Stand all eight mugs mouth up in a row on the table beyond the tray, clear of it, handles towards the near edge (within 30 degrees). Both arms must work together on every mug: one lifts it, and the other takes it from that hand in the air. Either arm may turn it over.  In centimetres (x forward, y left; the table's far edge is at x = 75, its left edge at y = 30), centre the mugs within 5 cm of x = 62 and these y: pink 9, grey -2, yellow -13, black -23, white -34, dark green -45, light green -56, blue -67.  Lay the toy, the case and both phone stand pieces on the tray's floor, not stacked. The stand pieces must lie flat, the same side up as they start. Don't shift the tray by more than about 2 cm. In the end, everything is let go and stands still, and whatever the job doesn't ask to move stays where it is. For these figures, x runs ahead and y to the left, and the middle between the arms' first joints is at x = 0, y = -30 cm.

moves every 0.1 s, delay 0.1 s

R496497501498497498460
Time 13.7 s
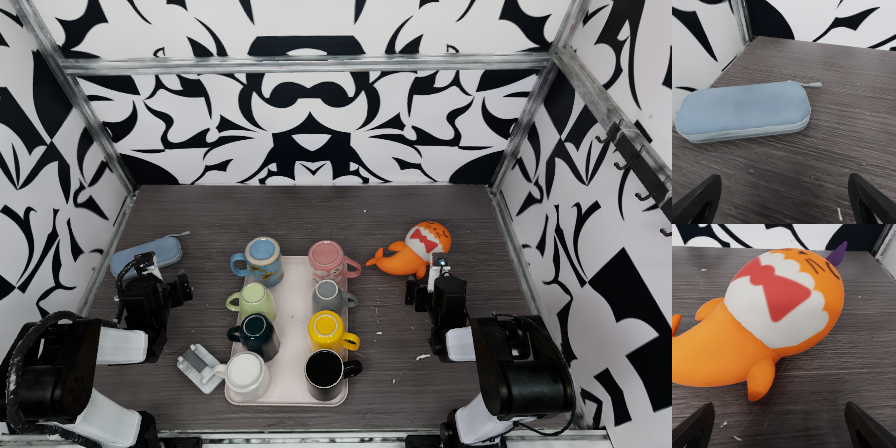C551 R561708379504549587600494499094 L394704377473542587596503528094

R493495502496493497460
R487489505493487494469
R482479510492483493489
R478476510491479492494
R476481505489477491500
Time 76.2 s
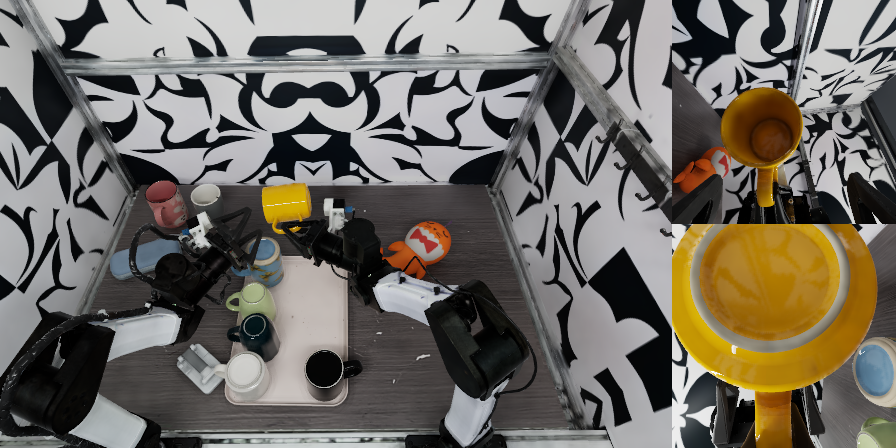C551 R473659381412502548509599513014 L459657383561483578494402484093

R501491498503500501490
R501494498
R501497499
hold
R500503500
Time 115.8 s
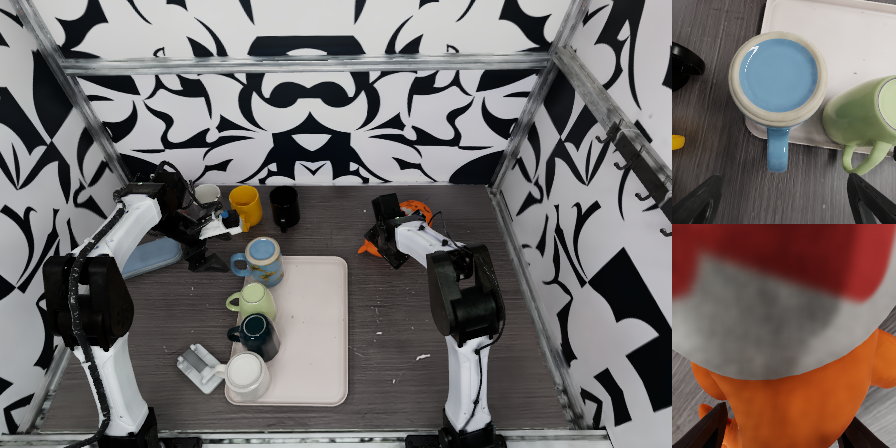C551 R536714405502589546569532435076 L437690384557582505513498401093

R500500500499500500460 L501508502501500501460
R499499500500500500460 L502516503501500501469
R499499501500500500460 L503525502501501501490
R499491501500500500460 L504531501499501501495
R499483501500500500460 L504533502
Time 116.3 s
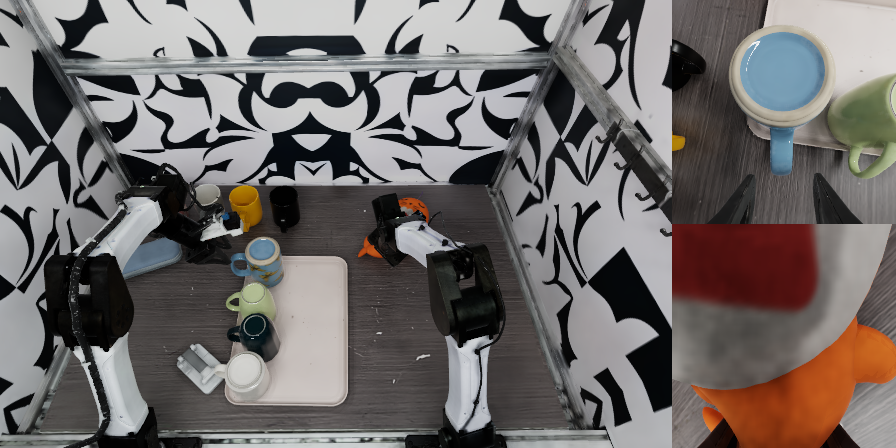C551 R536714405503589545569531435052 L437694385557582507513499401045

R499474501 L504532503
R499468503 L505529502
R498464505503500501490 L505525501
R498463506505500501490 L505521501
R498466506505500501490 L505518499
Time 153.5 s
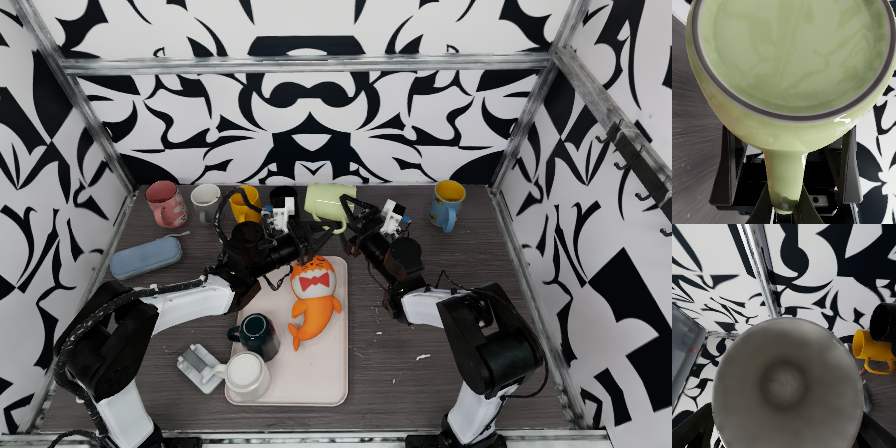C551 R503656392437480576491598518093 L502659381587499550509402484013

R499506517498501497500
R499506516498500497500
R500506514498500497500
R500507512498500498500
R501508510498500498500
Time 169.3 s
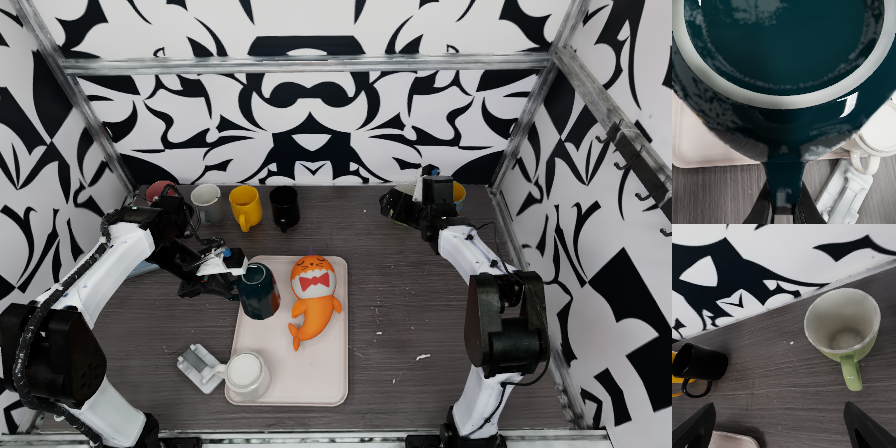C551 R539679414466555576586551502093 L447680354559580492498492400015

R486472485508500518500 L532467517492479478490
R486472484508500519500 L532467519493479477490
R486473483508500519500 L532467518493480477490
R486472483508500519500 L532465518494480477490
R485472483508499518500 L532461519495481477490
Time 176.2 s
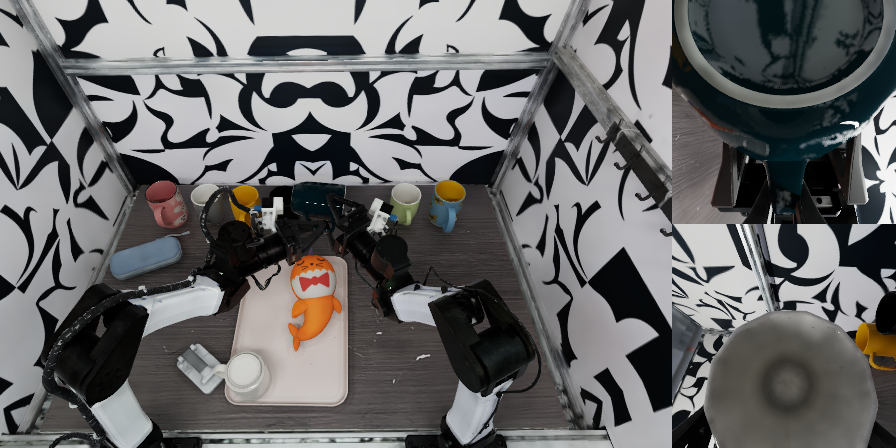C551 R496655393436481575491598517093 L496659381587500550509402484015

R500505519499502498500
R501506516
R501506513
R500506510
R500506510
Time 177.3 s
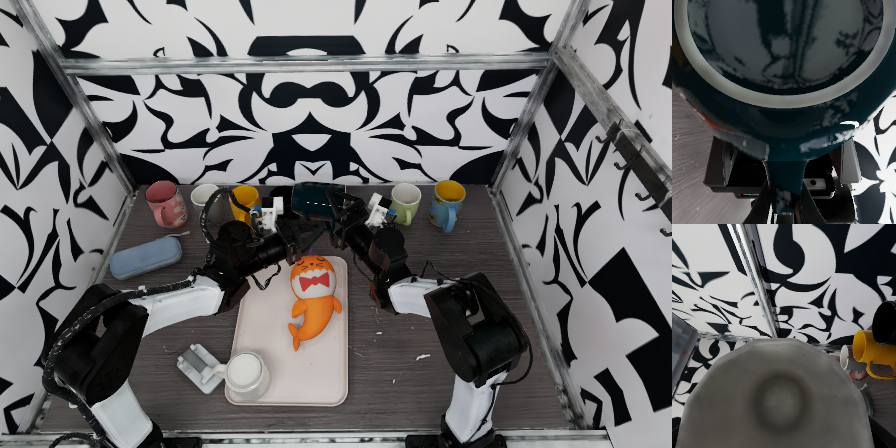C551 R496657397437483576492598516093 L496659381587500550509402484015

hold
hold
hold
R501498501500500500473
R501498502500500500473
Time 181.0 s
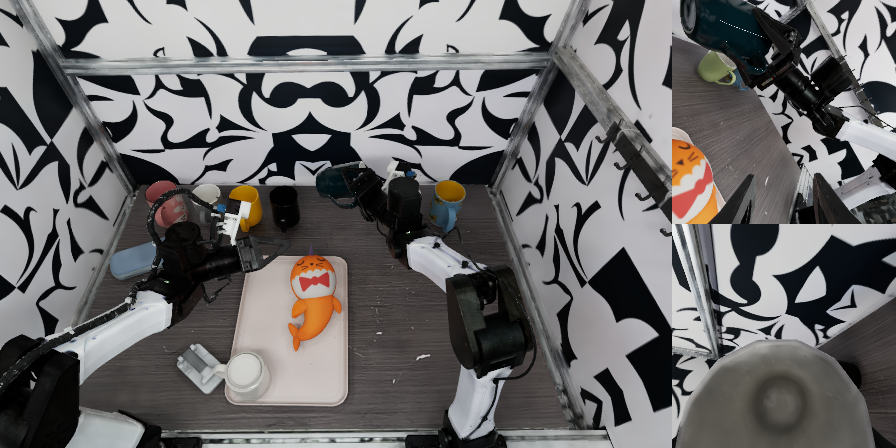C551 R509661418443519580541591507083 L476658365593513535531421447044

R503522518493498471490 L479556467503515525500
R506520518493498471490 L478554466504516524500
R507518517494498471490 L478550464504517523500
R508517517494498472490 L477547463505517522500
R508516516494498472490 L477542462505518521500
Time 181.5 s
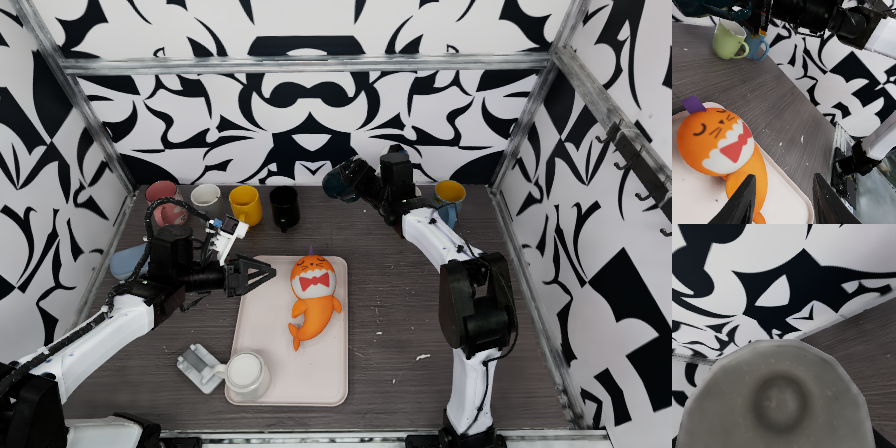C551 R512667428454544578570571502083 L468668357591533526541443429044

R508517515494498472490 L476540461505518520500
R508518514494498471490 L476538460504519520500
R507518512494497471490 L475538458503520519500
R507518512494497472490 L475537457503520519500
R507519511495497472490 L473537457502520519500
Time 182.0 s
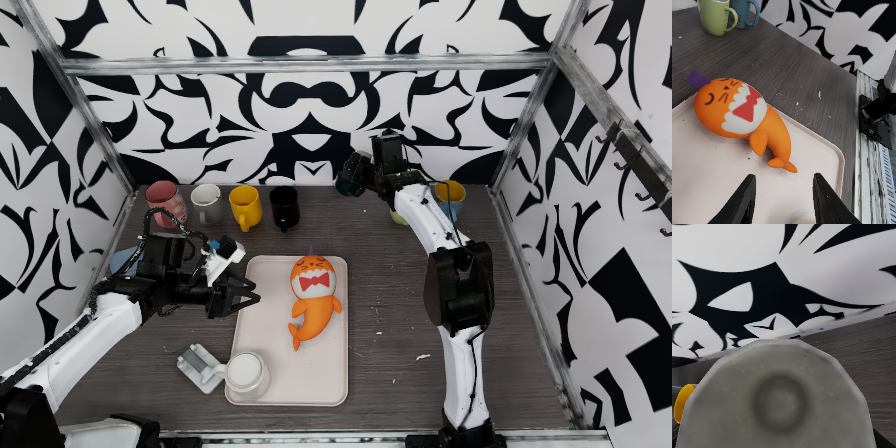C551 R518672438473560575590543499083 L460676348586549517535469411044

R506521509495497471490 L473536456502520520500
R505522507495497471490 L472534456501521520500
R504527505496497472490 L471532455500521519500
R504531502496497474490 L470531455499521519500
R503536495497498481490 L470530454498522518500
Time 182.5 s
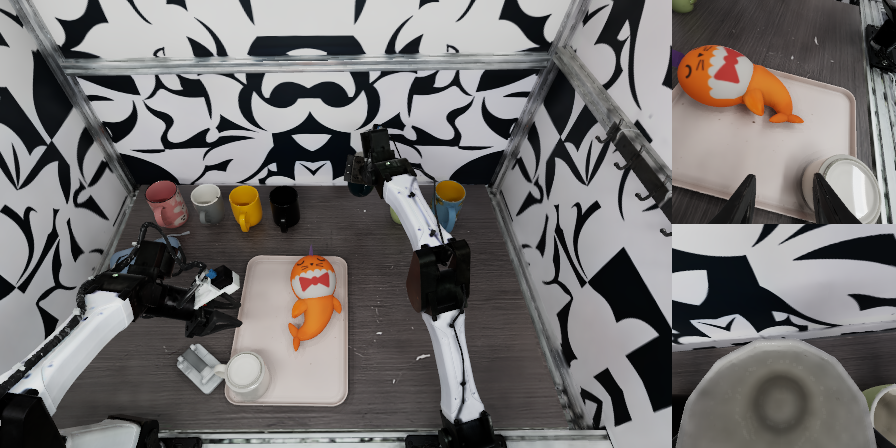C551 R522681444493568573599510500083 L450683339576564509518493402044

R501535491498499488490 L471528453497522518500
R498523492500499494490 L478523460493517513500
R495505492503499498490 L479521460492516512500
R492483499510499502490 L480520460491514512500
R491481499510499503490 L480519460490514511500
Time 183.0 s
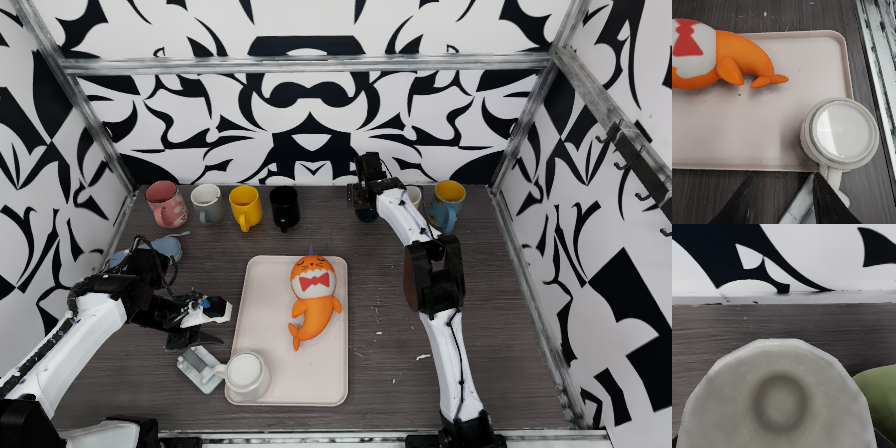C551 R525700441501574567600498501083 L443688333565576504496509400044

R492485495508499502490 L484518461488511509500
R492488495506499502490 L487517463485508507500
R492490493504499502490 L490516465484505506500
R492493492 L491515466483504505500
R493496491 L492515466482503504500
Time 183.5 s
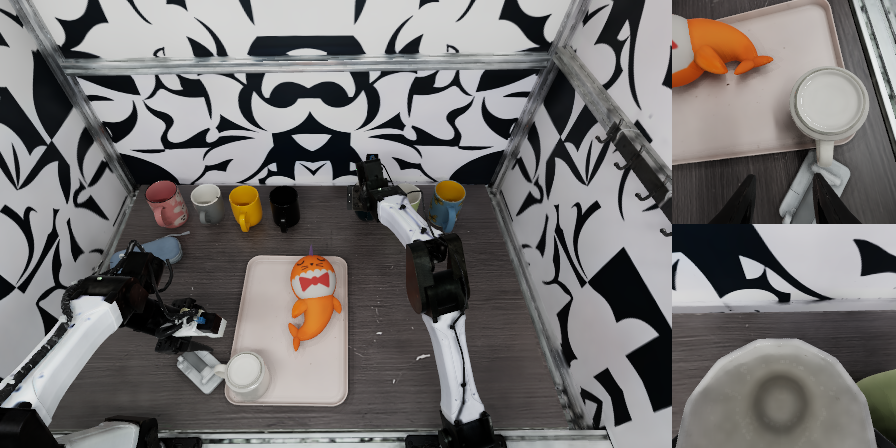C551 R525700441500570571600499501083 L439689331559581503484515402044

R493498490 L492515466481502504500
R493501489 L493515465481502503500
R493501489 L494515466481501503500
R493501489 L495514467481500502500
R493501488 L496514467480500502500
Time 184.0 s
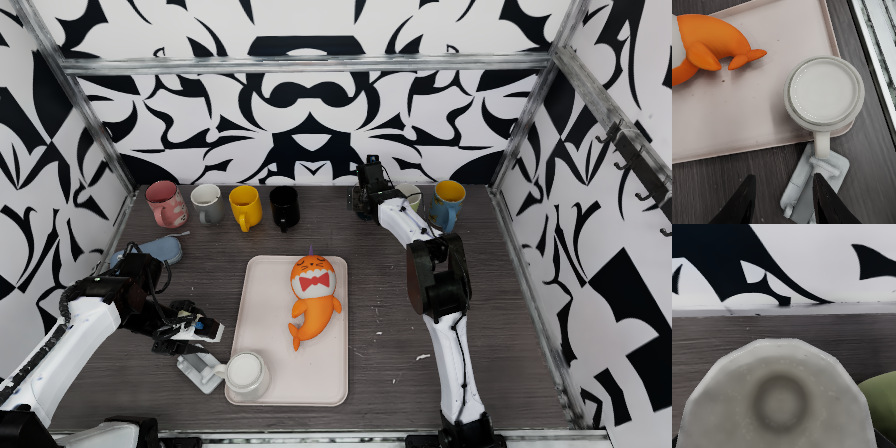C551 R525700441499568573600500501083 L438689330557582503481517403044

R493501488 L497513467480499501500
R493501488 L497513467479499501500
R493501488 L497513468479499501500
R493501489497499500490 L498511471481499501500
R494501490497499500490 L499508476485499501500
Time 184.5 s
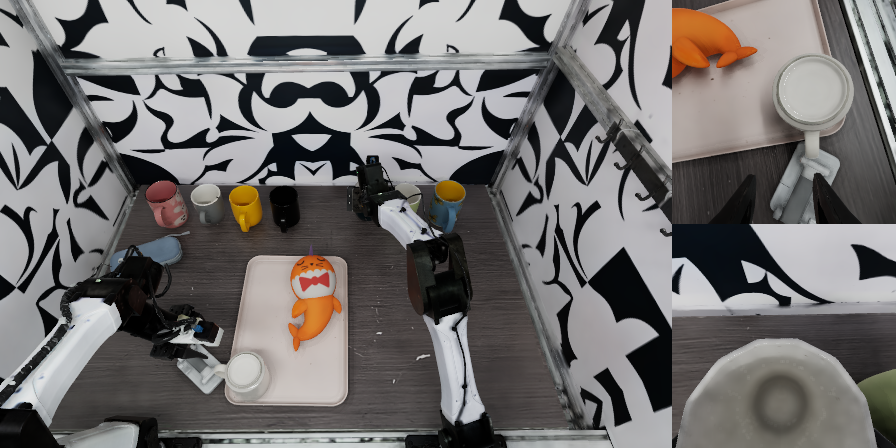C551 R524700440499568573600499501083 L437692327556583497481510402044

R495501493 L499503481489499501500
R498501495 L499501486492499500500
R499501497 L500500491494500500500
L500500495496500500500
L500500498
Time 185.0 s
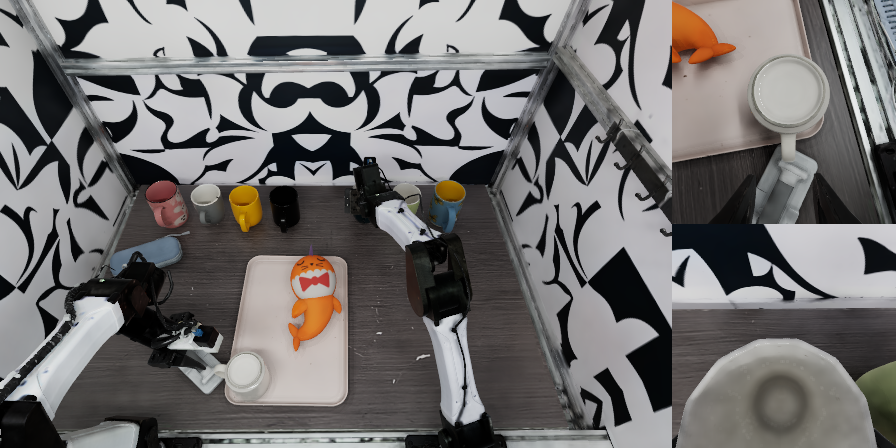C551 R523700438499569572600499502083 L437693322556582489481500402044

hold
L501499501
L501499502
L501499502
L501499502
L501499502
L500499502
L500499502
L500499502
R501501500500500500514 L502505502
R501500500500500500512 L503511501
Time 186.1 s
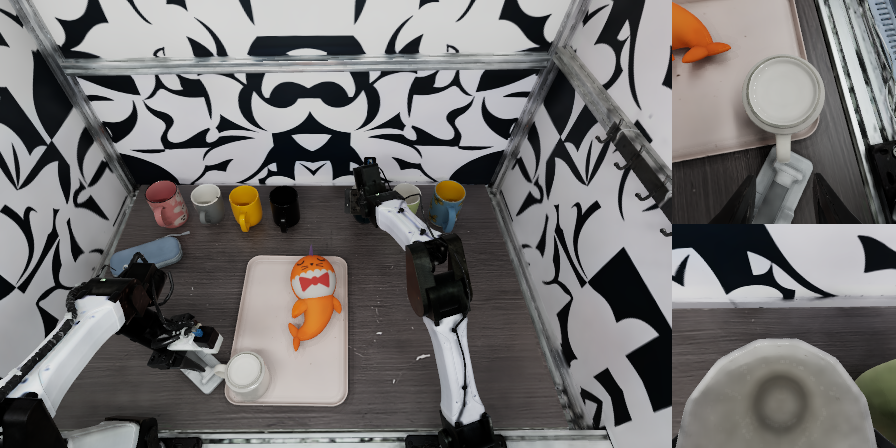C551 R523700438499570572600499502083 L437693322556582489481499402044

R501489496500500500510 L504522500
R502478491 L506531498
R502467487 L506532498500499500500
R501462486 L506527501
R500467487 L505520504
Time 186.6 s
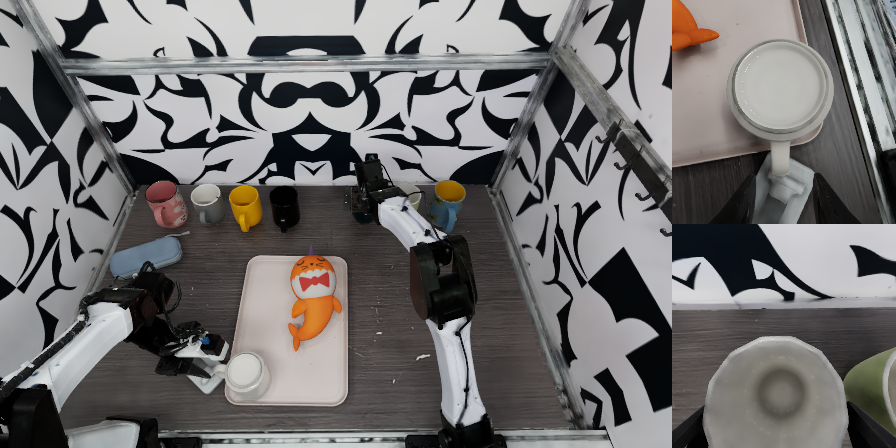C551 R523691435498569572600501502093 L438702321555583488482498402044

R500478488 L504516504
R500490491 L504513502
R501494494498501498500 L503512500
R501493495 L503511499
R501489497 L503510499
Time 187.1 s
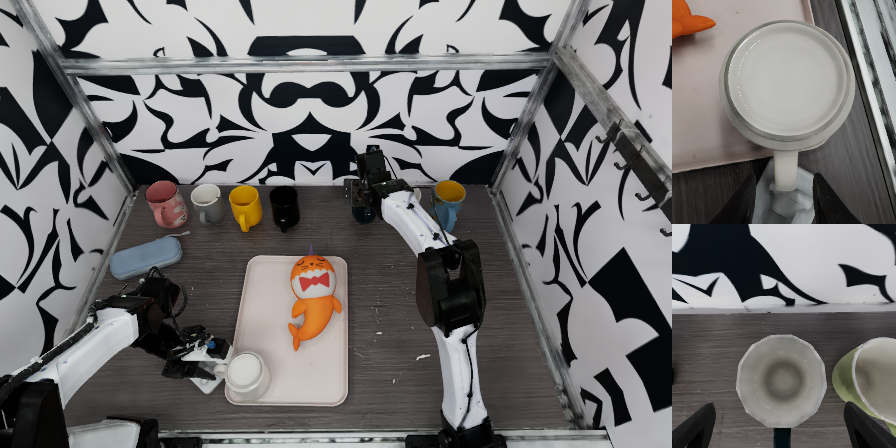C551 R523685431497571571600501503093 L439706322555583490482500402044

R501485498 L503509498
R501483500 L502508498
R501483501503501499500 L502508497
R501483501503501499500 L502509497
R500485502503501499500 L502507496
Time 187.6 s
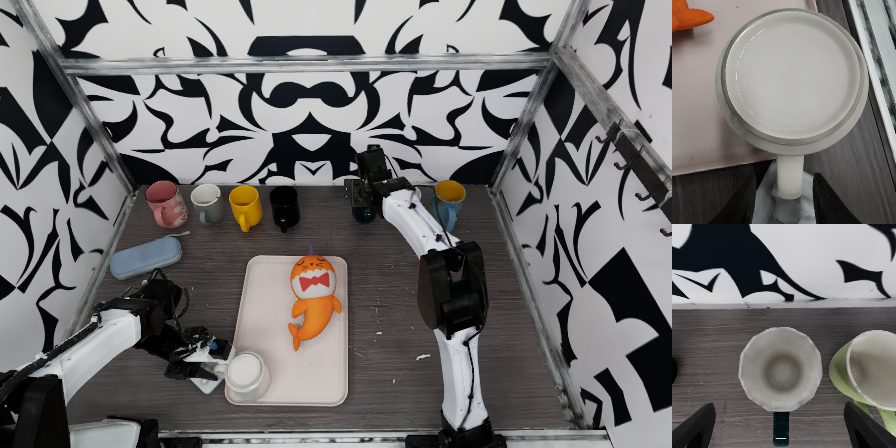C551 R523682429497571570600501503093 L439708322555583491483500402044

R500487503503501499500 L502506497
R500489504503501499500 L502504497
R500490505503501499500 L502504496
R500491506503501499500 L502504496
R500492505503501499500 L501504496
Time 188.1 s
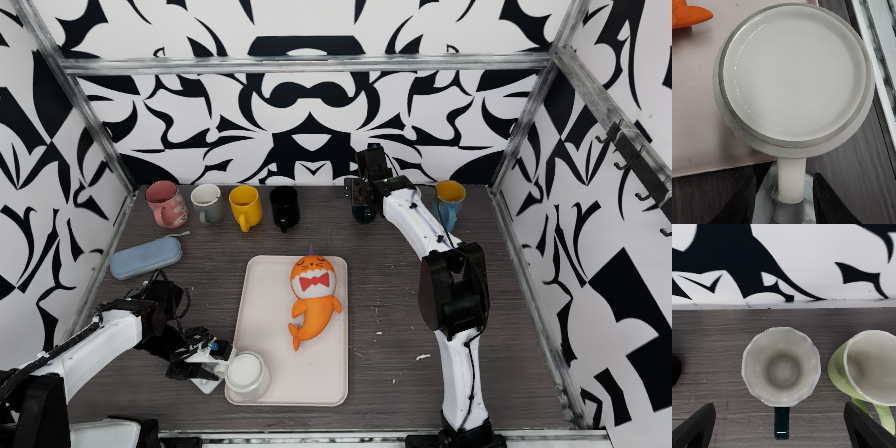C551 R523680429497570571600501503093 L439709322555583491483500402044

R501497504 L501503497
R502502502 L501501498
R501502502
R501502502
R500502501
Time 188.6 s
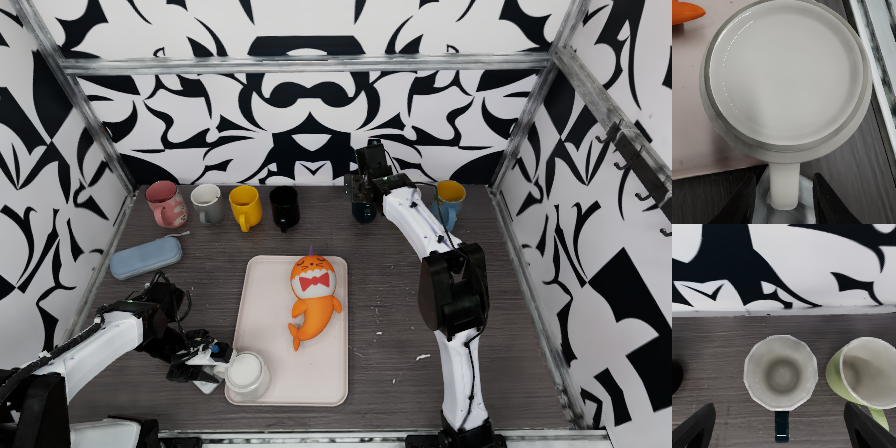C551 R523678429499569572600501502093 L440710321555583490482500402044

R500503501
R500503501
R500503501
R500503501
R500503501
R500503501
R500503499500500502500 L500500500500500499460
R500502497500500505500 L500500500500500500460
R501501492501500510500 L500500500500500500477
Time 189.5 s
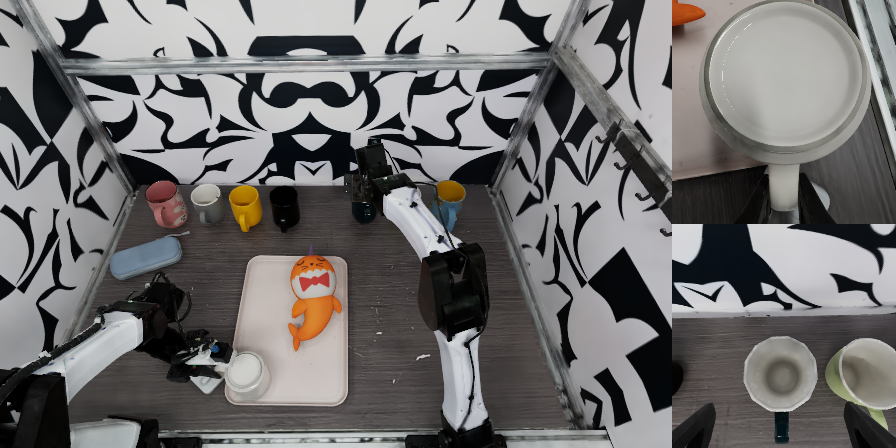C551 R523678430498569573600501502093 L440710321556582490482499402014

R500500487501499514500 L500500500500500500486
R499492484503499518500 L503490501500500500486
R499481487506500520500 L506480502500500500486
R498476488508501521500 L510468504
R496478488508501522500 L512458505
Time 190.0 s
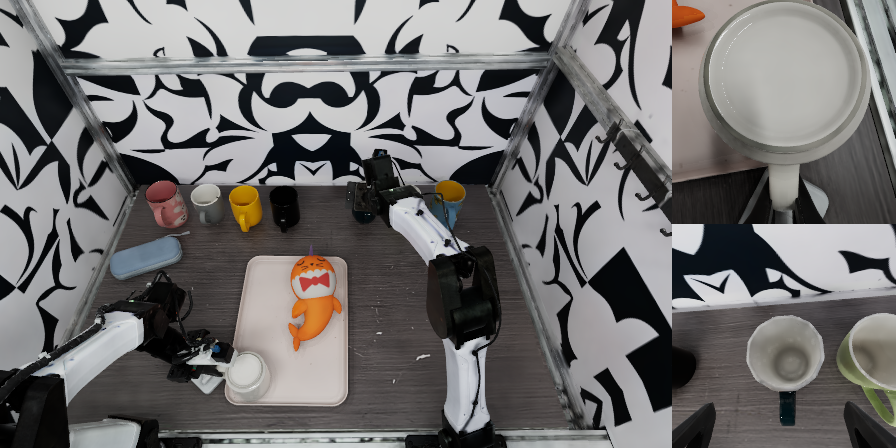C551 R523680424488568573599516501093 L441708321555583489481499402014

R494482487507500522500 L513453507501498498490
R494484487506500521500 L513453506500496498490
R494484487506500521500 L517456510496490494490
R494483486506500521500 L520459515494485491490
R494482485507500522500 L523463521492481486490
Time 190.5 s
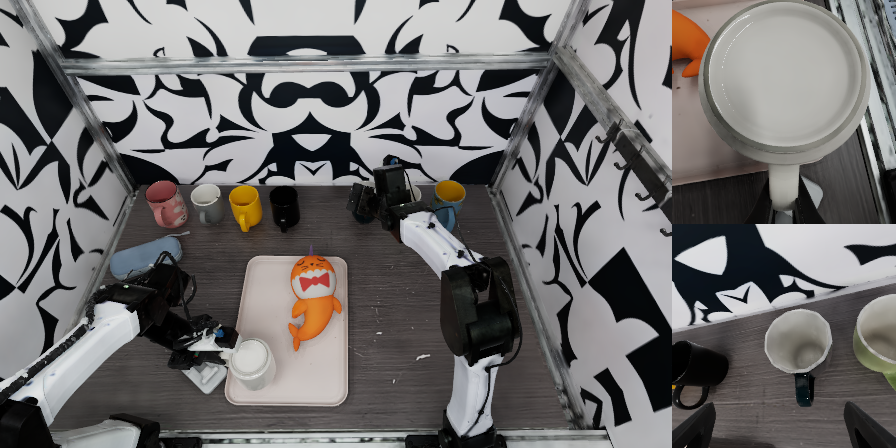C551 R522678418476560576593536500093 L445694324556583491487498401014

R494482485507501522500 L526464525492480483490
R494481485507500521500 L528465529491479480490
R494481486507500521500 L529464534492479479490
R494481485507500521500 L529462538493479478490
R494481485507500521500 L529460540494479477490
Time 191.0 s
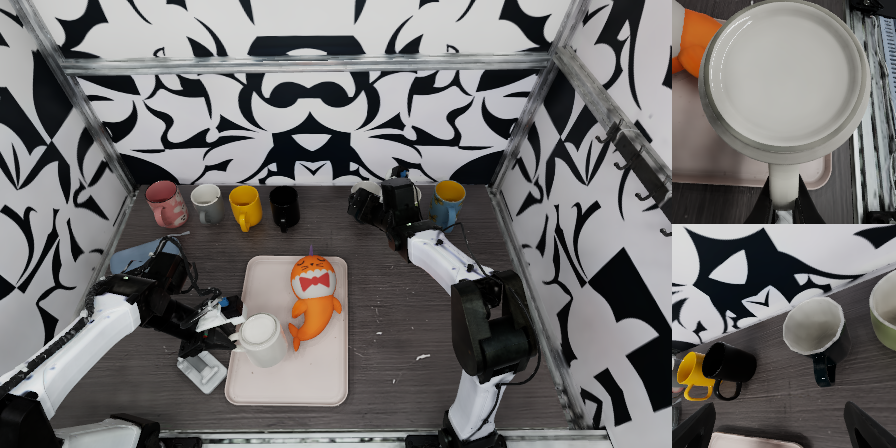C551 R520676412466550580583555501093 L451689330567574495513482402014

R494481484506500521500 L529458542495479476490
R494480484506499521500 L529457543495480476490
R494481483506499521500 L529456544495481476490
R494481483507499521500 L528455545495482476490
R494482483507499521500 L528453545496483475490
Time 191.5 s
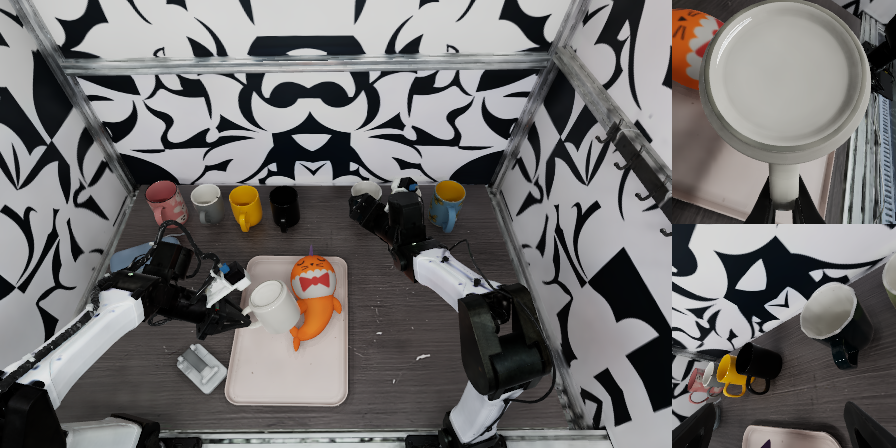C551 R519673406459539582570572501093 L458683341579561506536462415014

R493481483507498521500 L528451545497484475490
R492480482507498521500 L528450545497485475490
R492479481507497521500 L527451544497486475490
R493479481507497521500 L527452543497486476490
R492480480506497521500 L526452543498486476490
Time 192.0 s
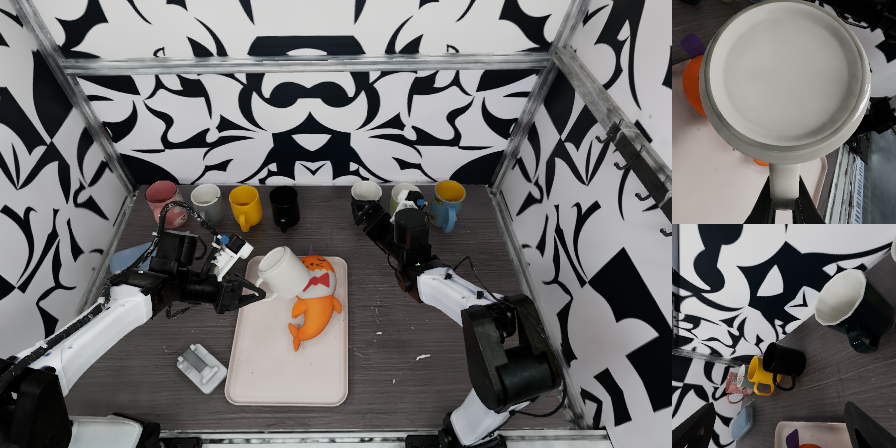C551 R518671400453525585552585504093 L465677353587547517545439435014

R491480480506497520500 L526452541498487476490
R490480479506496520500 L525452541499487476490
R489480478507496520500 L525452541499486476490
R489481478507496520500 L524452540501485476490
R488481478506496520500 L524451541502484477490
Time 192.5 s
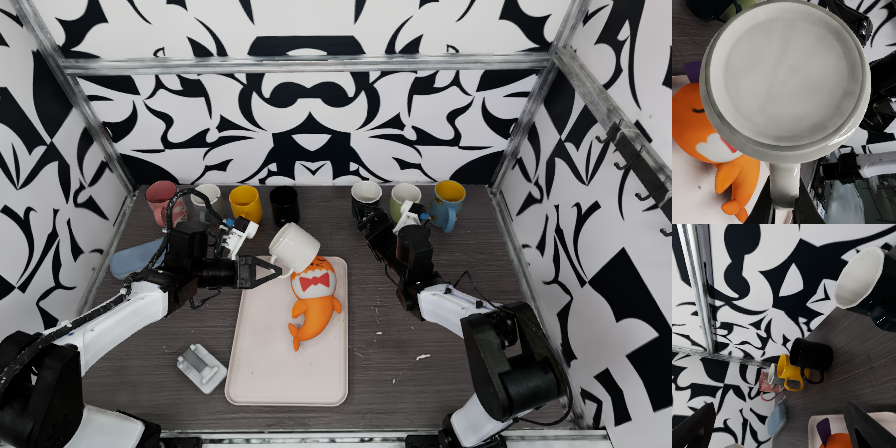C551 R515668394449511585533594507093 L474673363591533524541418460014

R488479478506496520500 L523451542502483477490
R487478479506496520500 L524449542503483476490
R487479480506496519500 L523447540505483476490
R492482485505497515500 L517445534510485479490
R493486487504498513500 L514441532513486480490
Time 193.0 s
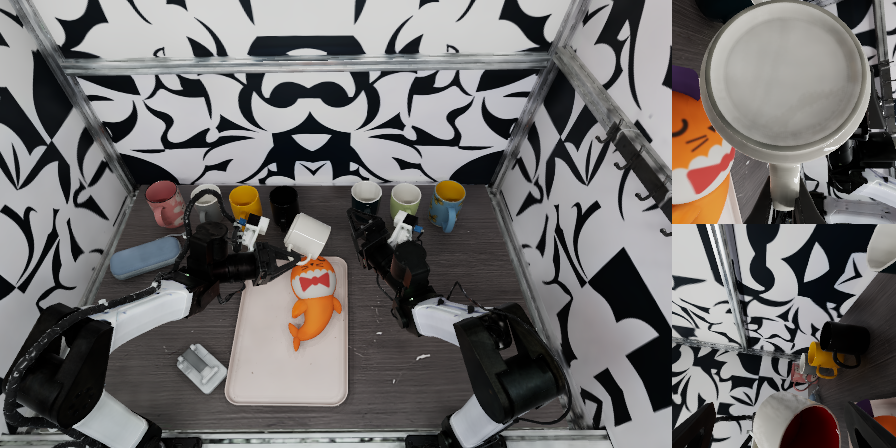C551 R509663388444496582512599513093 L483675371591526533531406487014

R494491489503499511500 L512438530515487481490
R492496489502498510500 L512439529516488481490
R493500491501498508500 L511440527517489482490
R496503493500499506500 L509438525519490484490
R496506494499499505500 L507435525520490484490
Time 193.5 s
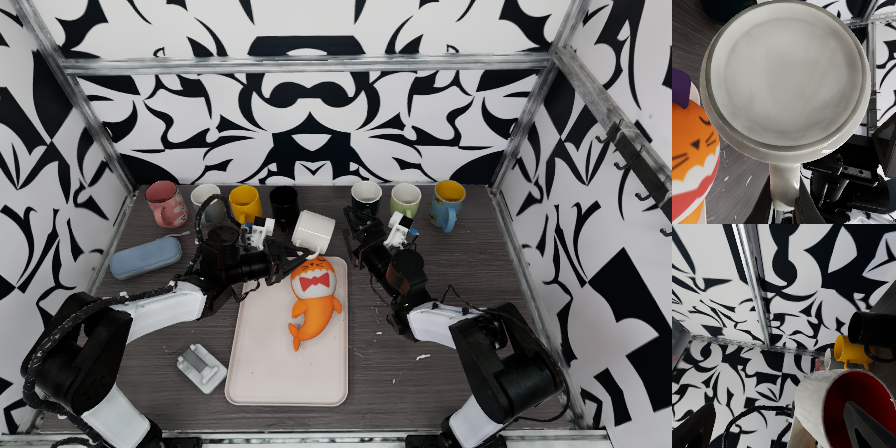C551 R506658386443486581500599517093 L487676375589522540524403499014

R494507494499499505500 L508433524521491484490
R493508494499499505500 L509433525521491483490
R494509494498499504500 L508434523521491484490
R497508495498499503500 L506435521522492485490
R500508497 L503434519523493487490
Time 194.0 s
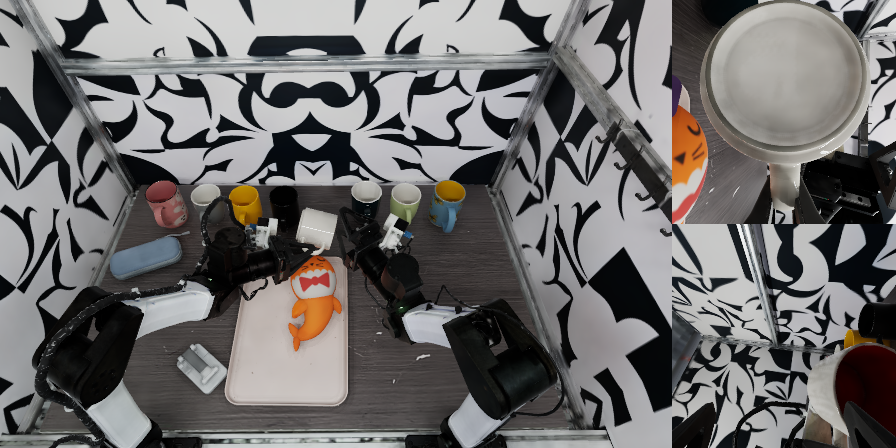C551 R504657384443482580494598517093 L490675377588519544519402504014

R501509497 L501434518524494488490
R500510497 L501434517524495488490
R500511497 L501434516525495489490
R500510498 L501435516525495489490
R499506499 L501439514524496489490
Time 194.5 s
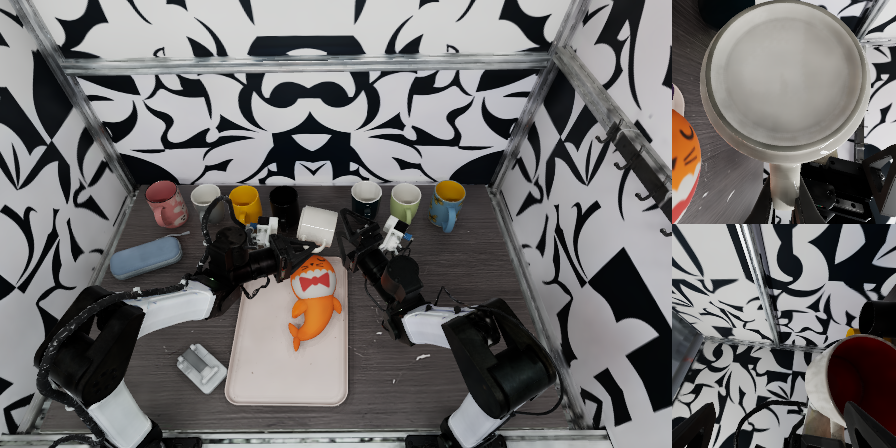C551 R504659384443483581493599516093 L490672379587515546516401502014

L500449509521497491490
L499462503516498493490
L499472500513499495490
L499477499510500496490
L500481498508500496490
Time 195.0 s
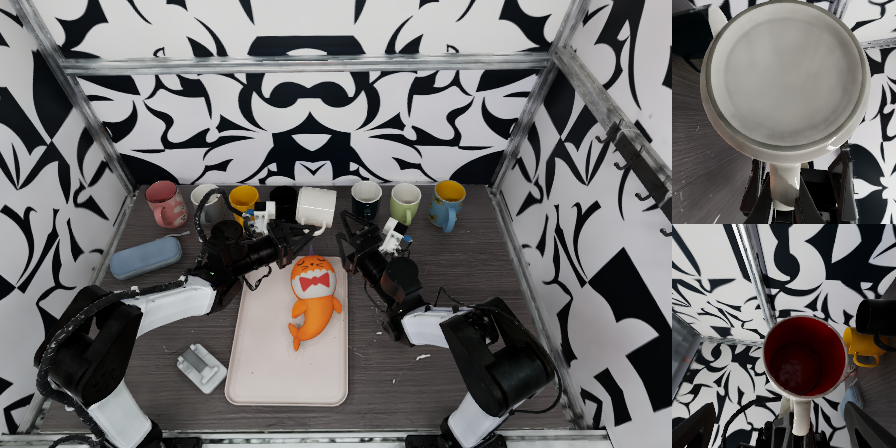C551 R504659384443483580493599516093 L491663382586505550511401489014

L500485498506500497490
L500489498504500498490
L500493498
L499496498
L499498499
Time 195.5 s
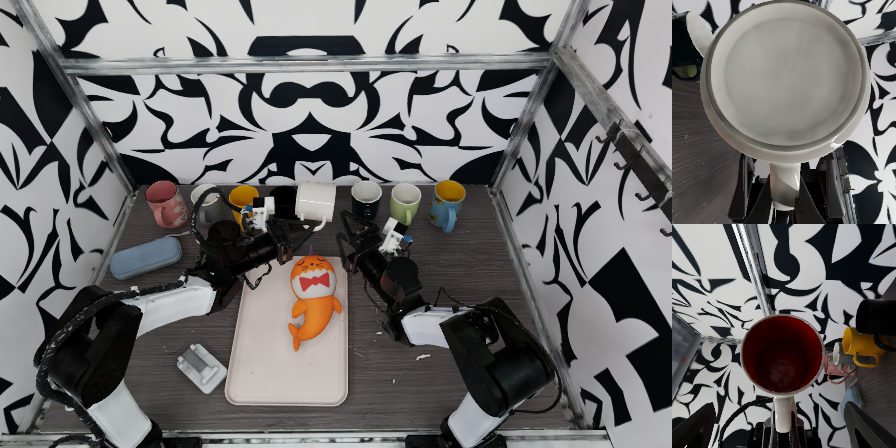C551 R504659384443483580493599516093 L491659382587500550509402484014

hold
L500502500
L500503500
L500503500
L500503500
L500503500
L500503500
L500503500
L500503500
R490500502 L500503500
R481500503 L500503500
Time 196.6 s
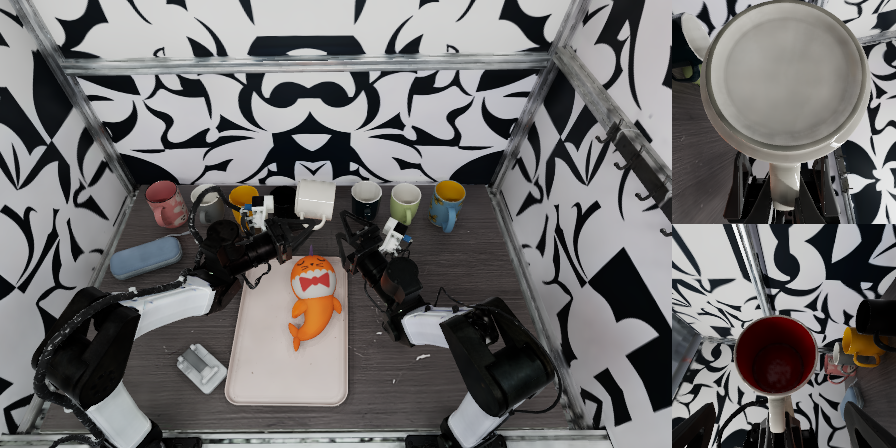C551 R503660383443483580493599516093 L491658382586499550509402483014

R471497511 L500503500
R470491519 L500503500
R481490519502503500500 L500503500
R489492521501504499500 L500503500
R494496523500504498500 L500503500
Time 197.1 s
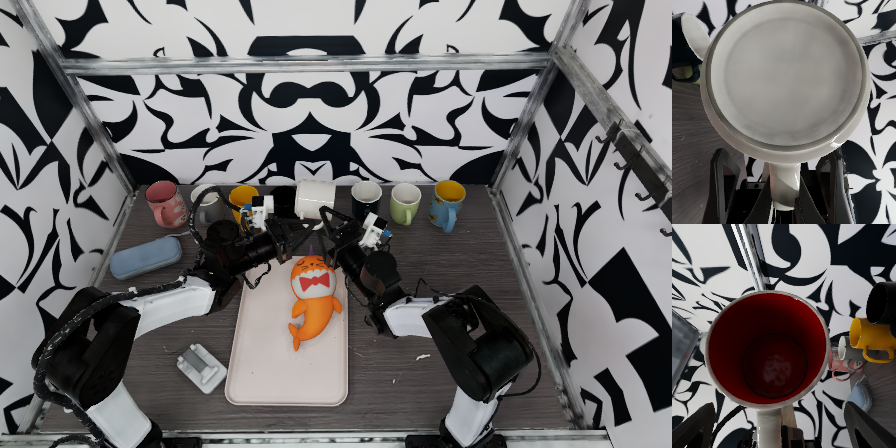C551 R493659387442482579491598516093 L491658382586499550509402483014

R494495525500503498500 L500503500
R495496522 L500502500
R499497518 L500502500
R500497516
R501497515
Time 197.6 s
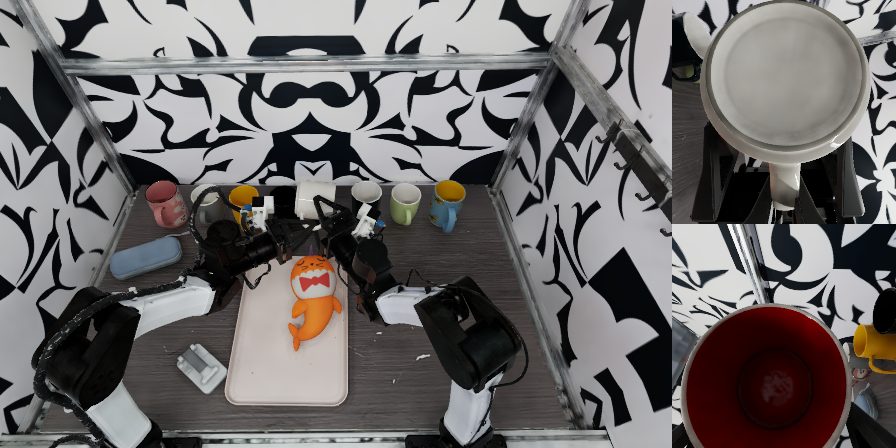C551 R490657393442483580492598515093 L491659382586500550509402484014

R502496516
R503496516
R503497515
R502497512
R501498509
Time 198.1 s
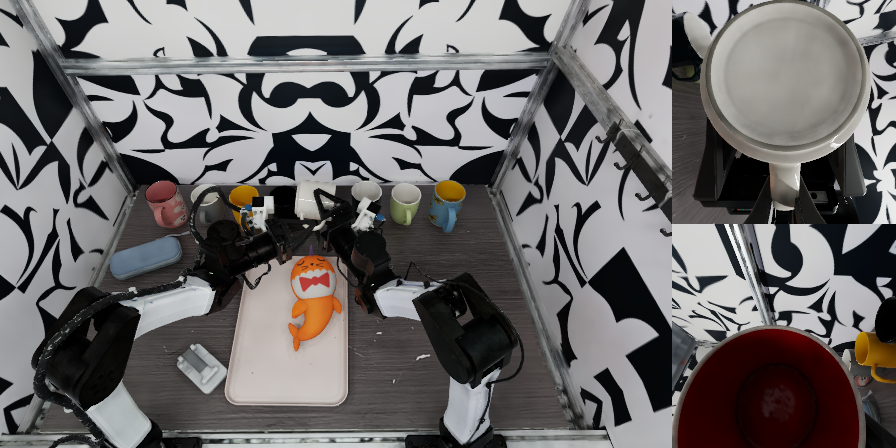C551 R490657397444483581492598515093 L491659382586500550509402484014

R501498507
R501498506
R501498506
R501498506
R501498505
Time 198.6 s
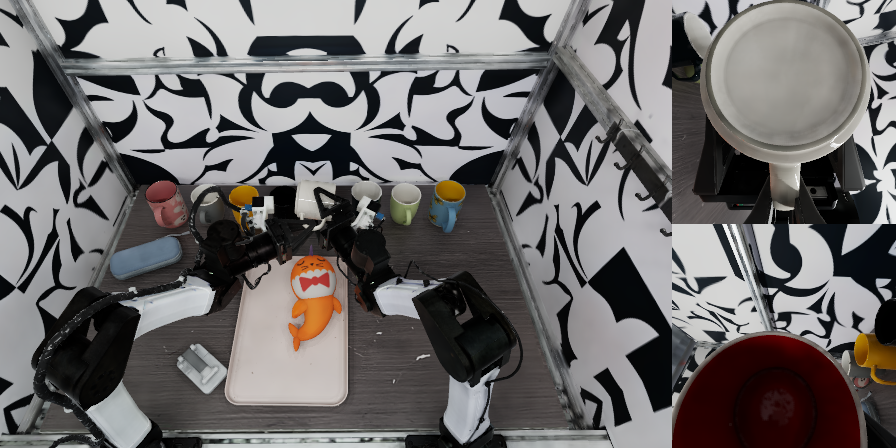C551 R490656398444483581492599515093 L491659382586500550509402484014

R501499502
hold
hold
hold
hold
